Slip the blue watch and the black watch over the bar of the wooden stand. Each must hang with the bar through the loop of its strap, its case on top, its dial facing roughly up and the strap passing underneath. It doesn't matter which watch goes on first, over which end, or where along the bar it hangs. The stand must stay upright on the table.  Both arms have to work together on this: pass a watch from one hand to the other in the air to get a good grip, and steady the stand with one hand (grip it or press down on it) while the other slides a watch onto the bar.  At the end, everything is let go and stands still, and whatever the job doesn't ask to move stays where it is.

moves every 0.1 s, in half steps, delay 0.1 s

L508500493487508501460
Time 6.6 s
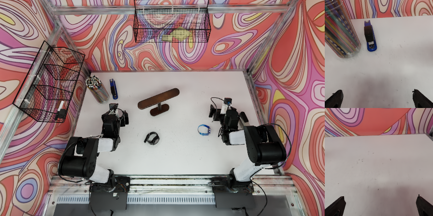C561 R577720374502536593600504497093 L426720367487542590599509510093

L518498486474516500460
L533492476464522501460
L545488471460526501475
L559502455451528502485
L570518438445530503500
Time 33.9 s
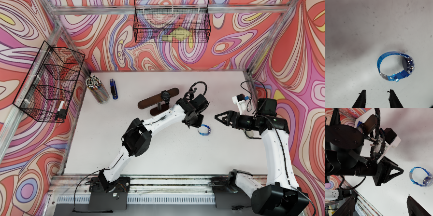C561 R558680334429555544567572517069 L540721344535593507586471459029

L499522498497496508500
L494518496499498507500
L495516498500498506500
L496516500500498506500
L495514498500498506500
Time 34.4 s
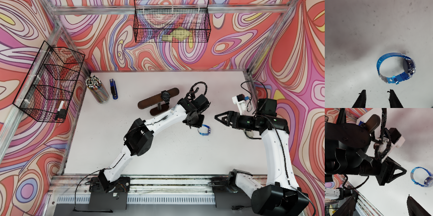C561 R558680334429555544566573518069 L541722344534594506588471461029

L496514500
L496510501
L497506503
hold
hold
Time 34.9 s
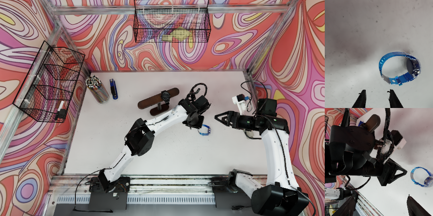C561 R558680334429555544566573518069 L540724343531595505588473462029

hold
hold
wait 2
L509512496502496499500
L517524495502490499500
L522538496502486499500
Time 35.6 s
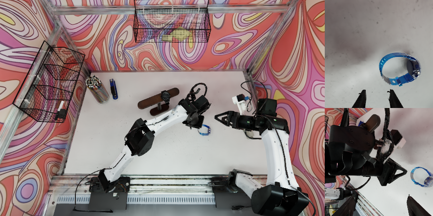C561 R558680334429555544566573518069 L541724344531595507589473463029

L523552497502484499500
L516556502500486500500
L511556506500490500500
L509546507
L507540506
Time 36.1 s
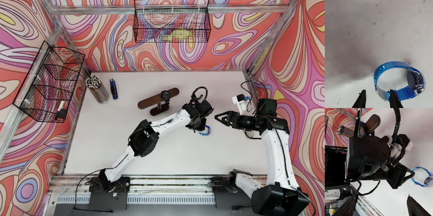C561 R558680334429555544566572518069 L545732343531595509591473469029

L503530503
L503524501
L499518498501500502495
L497516499499500503495
L497516497499500503494
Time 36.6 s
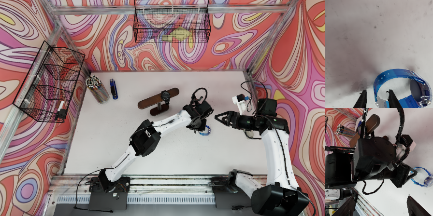C561 R558680334429555544567572518069 L546734344531594510591473469026

L499514496498500501494
L499510498500500500494
L499508498500500500494
L499504498500500500494
L499500498500500500494
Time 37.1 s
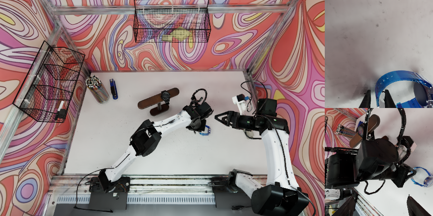C561 R558680334429555544567572518069 L545736344531595510591473470014

L500500500500500500495
L497500499500500500495
L500498500500500500495
L500498500500500500495
L499498498500500500495
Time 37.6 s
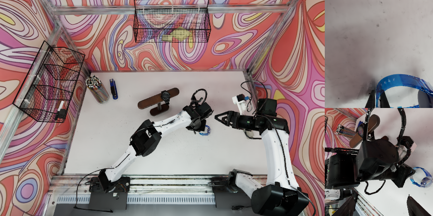C561 R558680334429555544567572518069 L545736344531595510592474470005

hold
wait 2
R514504507 L494482496500500500507
R526510516 L487464494
R508514525 L479438502506500489500
R480508530 L471412509513498480500
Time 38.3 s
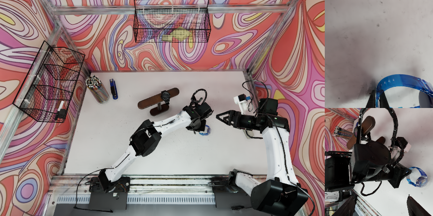C561 R561682336430556544567573514069 L545736343531595510592474470004

R464500529508496499500 L472396517517498472500
R448506527 L480382542524498463500
R441508526 L480380562528498457500
R435506526 L467388567528498457500
R458494523506504500500 L482412552523500465500
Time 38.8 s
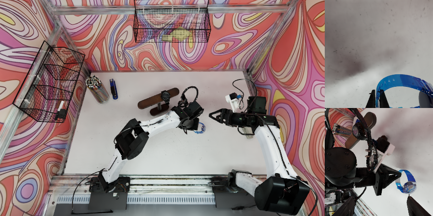C561 R551687340428557541567573516069 L533724345541589518589465471004

R464494529508506499500 L484414552525502464500
R462498530508506499500 L480414551526504464500
R455508527506504500500 L467416548526504464500
R462506524504504500500 L475414551525504466500
R475504525506504500500 L486412551525504466500
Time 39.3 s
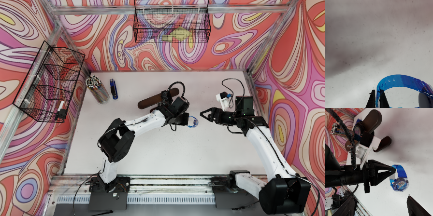C561 R543689343429556542567573516069 L524718352552581526584456470004

R484500524506504500500 L493420542524506469500
R486500519506502500500 L491430532521506472500
R486500514 L491434532520504475500
R487500510 L495434530521504477500
R486500508 L498434527522504478500
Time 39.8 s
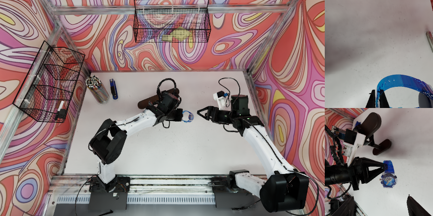C561 R542690346430556544567573515069 L520715356559575530580450468004

R486500508 L499434524520504479500
R488500507 L498434527518504480500
R488500507 L496436527518504480500
R490500506 L497440525517504483500
R490498506 L501444519516504485500
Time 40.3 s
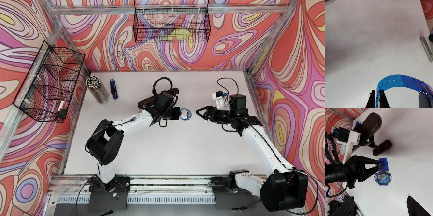C561 R540691347430556544567572515069 L517712358564570533577446466004

R491496506 L506444515516504487500
R493496503 L507446512514504488500
R493496503 L505448513514504488500
R493494503 L507448512513504488500
R494496502 L505454513512502491500
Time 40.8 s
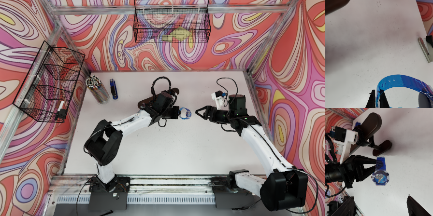C561 R540691347430556544567572516069 L518710359565567534575445464004

R496496501 L504470509509502494500
L503484507
L502492506
L501496504
L503496503
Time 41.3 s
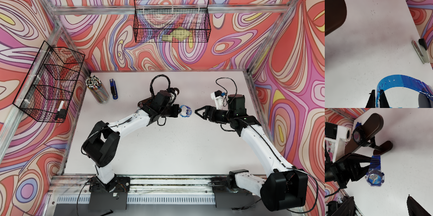C561 R539690347430555545567572517069 L518706360568564536573444461004

L503496503
L503496503
hold
hold
hold
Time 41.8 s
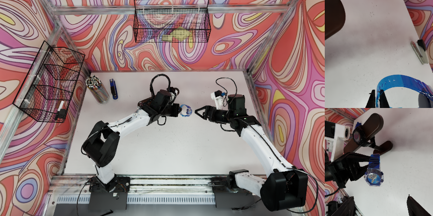C561 R539690347430555545567572517069 L518705360568563537573444460004

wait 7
R477506503504504494495
R457512504508508488495
R461512505509508490492
R474514517511514489495
R483514528511518489500
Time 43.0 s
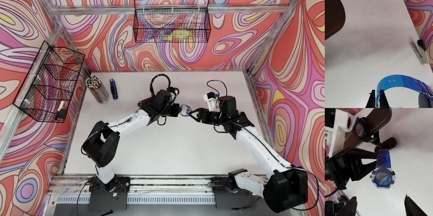C561 R532693346432558546571568519060 L518705360568563537573444460004

R481514529513518488500
R484518524510514492500
R493522526506512493500
R497522525503510497500
R494520524501506497500
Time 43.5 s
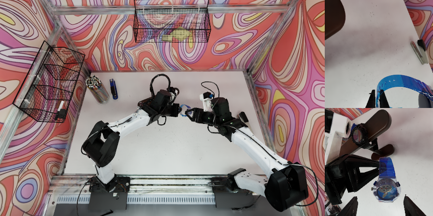C561 R528694349438558552575563519060 L518705360568563537573444460004

R493518520
R492518518
R491516516
R494510513
R496508512
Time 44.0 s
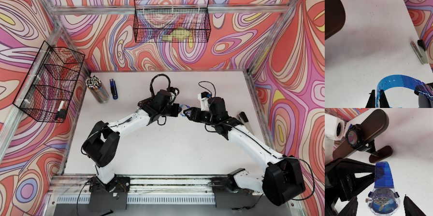C561 R526697351439559553576563518060 L518705360568563537573444460004

R499506509
R499506507500502500495
R500506506500502500495
R500508506500502500491
R500506506500502500491
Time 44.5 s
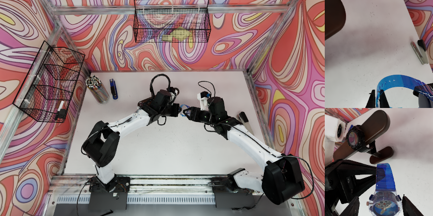C561 R525697352438558553575563518054 L518705360568563537573444461004

R501504502500502500491
R500504500500502500491
R500502500500500500491
R497500499500498500491
R497496499501498502491
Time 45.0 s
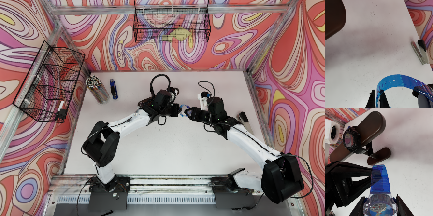C561 R526698353440559554576562516039 L518705360568563537573444461004

R497496499501498502495
R497496499501498502495
R497496499501498502495
R497496499501498502506
R497496499
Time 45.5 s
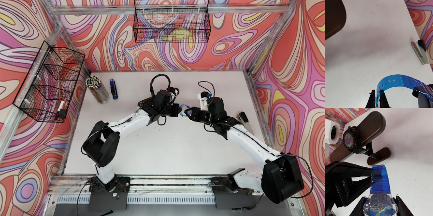C561 R526698353440559554576562516038 L518705360568563537573444461004

R497498499
R497496499
R497496499
R497498499
R497496499
R497498499
R497498499
R497498499
R497496499
R497496499
R497496499
R497496499
R498496501
R498496501
R498496501
R498496501
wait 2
L500500500500500500518
L500500500500500500518
L500500500500500500511
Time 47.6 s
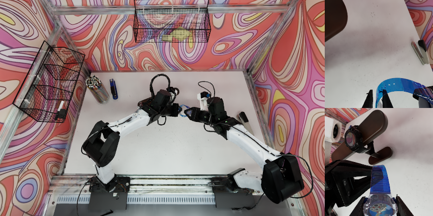C561 R525697352438558553575564518038 L518705360568564537573444461016

R510506503500506494500
R512510504499508492500
R512510504499508492500
R512510504499506492500 L484484491
R509508501498504494500 L467470483
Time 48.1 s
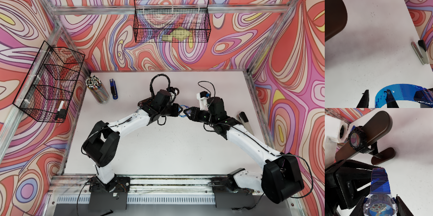C561 R525697353438557554575564518038 L518705360568564537573444461021

R523514508499500486500 L445454470
R536518516499494477500 L426440465
R535514518499494477500 L434450468
R547514531500492474500 L434460468509510505500
R555518534498490473500 L428476464514518509500
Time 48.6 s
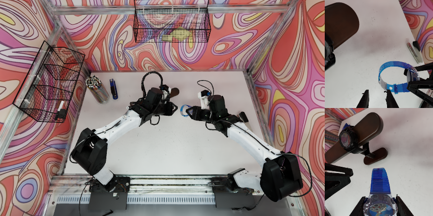C561 R529698354443563553580557519038 L510696358569561539572444460021

R558516537498490473500 L422484462516522513500
R559514541498486473500 L417476464522526513540
R556510542496484474500 L418470466527528513540
R558508548496484474500 L414474463525530514527
R540508557496484474500 L411482466525532514508
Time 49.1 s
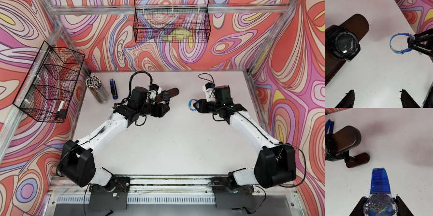C561 R540698365453571552588542522038 L495689355570560539571453447062

R520510561494484474500 L412488468525532514500
R506512569493484473500 L410496469523534515500
R507516545492488480500 L441502465515528511500
R491516538494490479500 L444508473516530509500
R476516537493492477500 L439512483519532510500
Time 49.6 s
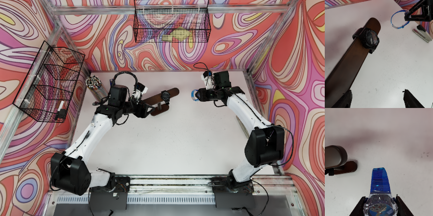C561 R544697379460577549591529529038 L477686355570559539566467432068

R458512551494490474500 L426512493523532508500
R448516547493490473500 L426522504525532509500
R455522533491492471500 L445526507525536509500
R465524520490494474500 L461524509523534508500
R477524511490496476500 L472514505521530504500
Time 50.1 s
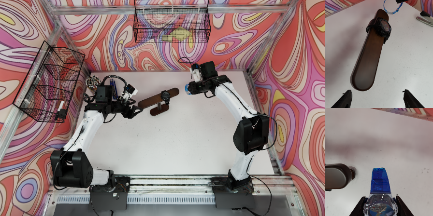C561 R533696389468582547592515535038 L462690359571559537558480421068

R486526501489498478500 L488510503520528503500
R490526496490498480500 L501510502519524503500
R491524493491498482500 L508512503514522503500
R491524493491498484500 L506510504513518501500
R491524495492498486500 L507506506513514499500
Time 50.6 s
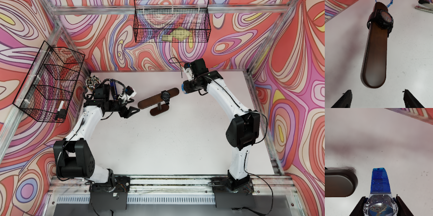C561 R528696390476586546592506538038 L459695362573559534547491412068

R492524497493498488500 L506504504513514499500
R492524497493496488500 L506504504511512500500
R492524497493496488500 L505508507510512498500
R495522498494498491500 L505502502507510497500
R497522499493498494500 L504496500506506498500
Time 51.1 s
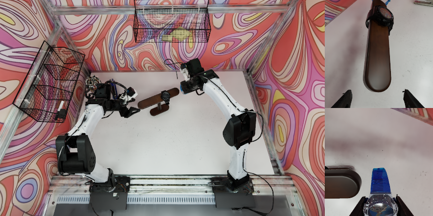C561 R526696390480587545592501539038 L460698364574559532542497409068

R502522499494500496500 L503490497505504496500
R502522499494500496500 L505490496503504497500
R502522499494500496500 L504490494
R502522499494500496500 L504490494
R500520500495500498500 L504492494
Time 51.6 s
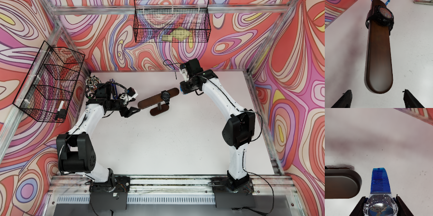C561 R526697390482588544592500539038 L460698364575558532541499409068

R500512500 L501494493
L500496494
L500498496
L499498496
hold
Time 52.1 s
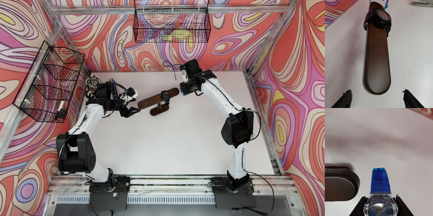C561 R526699390482589542592500539038 L460697364576557531540498408068

hold
hold
hold
hold
hold
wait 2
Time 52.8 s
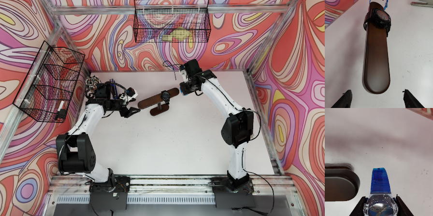C561 R526699390482589542592500539038 L460697363576557532540498408068

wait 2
R498498501 L512510508
R496498501498502501500 L526520516
R493498503498504501500 L537530522500498500500
R488502503496504501500 L545542525
R486510497494506502500 L535550523494494502500
R484512493493506503500 L523552519493494503500
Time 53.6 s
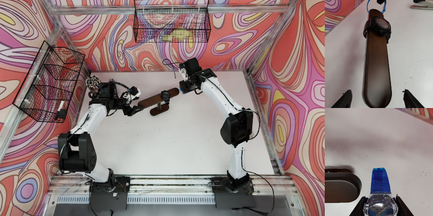C561 R525697391482588544592500539038 L466697366577555532538500408068

R486512493493508503500 L512544514495494504500
R489508494495508504500 L508538510495494504500
R493508494494508502500 L504536505495496504495
R496508495496506501500 L503536503493496503495
R498508494496504501500 L503534501493496503491
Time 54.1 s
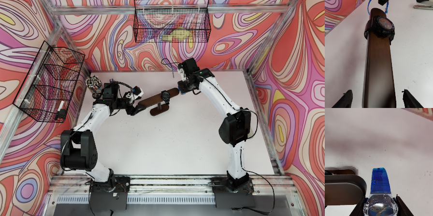C561 R523697390481589542593502537038 L467699368576555534540501408064

R499508496 L503536501493496503491
R499510496 L502532499493498503491
R499508496 L503520501495498504491
R499508496 L501506502499500503491
R499508496 L500498500500500500491
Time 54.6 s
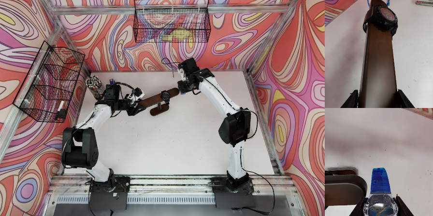C561 R523697390481589542593503536038 L468703368575557533541498409048

R499508498 L498498501500500500491
R501508497 L500498500500500500495
R501508497 L500498500500500500495
R491506495 L500498500500500500495
R483504490 L500498500500500500506
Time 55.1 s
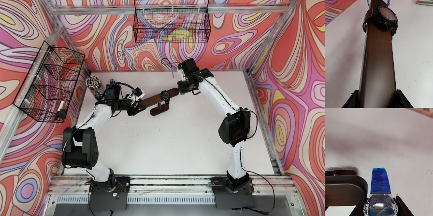C561 R523698390481589542593503535038 L468703368575557533541498409048

R473504487
R470502484
R471502486
R471502486
R474502489
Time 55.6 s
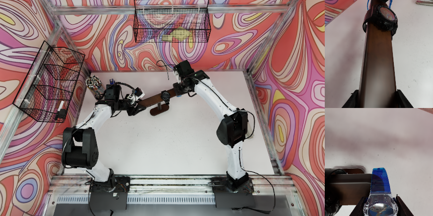C561 R516698387480589541593504537038 L468703368575557533541498409048

R475498491
R478500500
R480502508
R487500510
R496498506
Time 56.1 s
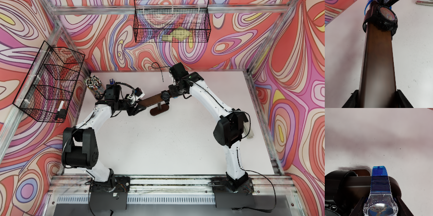C561 R511700386482589541593502536038 L468703368575557533542498409048

R497498503500502500514
R495498504500500500510
R495498504500500500505
R495498504
R497498503
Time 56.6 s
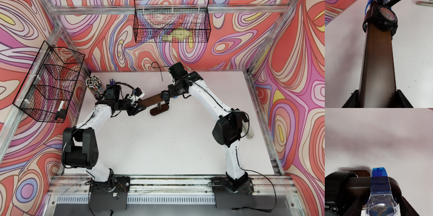C561 R511700386482590541594502535048 L468703368575557533542498409048

R497498503
hold
R500492500 L500498500502500499527
R502486495 L500498500502500499527
R504478490 L500498500502500499515
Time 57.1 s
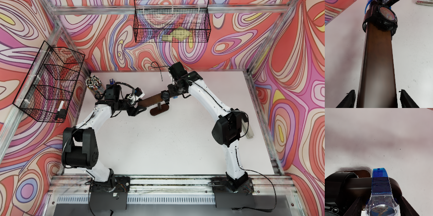C561 R511699386482590541593502535048 L468703368575557533542498409074

R506468487
R508456482 L482484492
R511444478 L464472484
R536434481 L445454475
R559422485 L432438469
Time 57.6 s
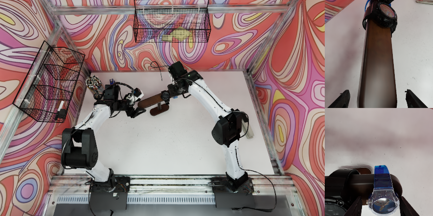C561 R511698385483590539593502536048 L465703367574559533542497409074

R554424489505500502500 L455446473503504497500
R545424493509500505500 L483468474500506496500
R527436493510500504500 L503488480498508494500
R516448491508498503500 L507494484498506494500
R513456490506498504500 L506492489499504496500
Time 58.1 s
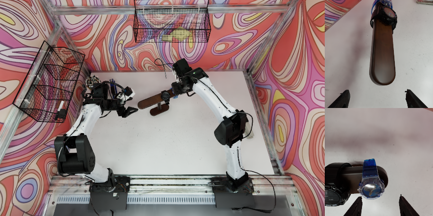C561 R516694384484591539594502534048 L456696364573559535543499410074

R514456492506498504500 L506492493500504496500
R512458493508498503500 L504492494
R512468497505498502500 L503492497
R508488499 L502494499
R504510500 L500494500
